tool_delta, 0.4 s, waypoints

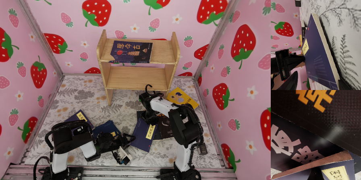R 100 839 407, 0 100 -4, 68 -3 -73, 0. L -9 836 297, 88 35 34, -32 94 -12, 60. Camera 872, 1 77 64, 100 -1 0

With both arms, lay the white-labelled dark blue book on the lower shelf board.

R481529487499500500500 L500500500500500500501
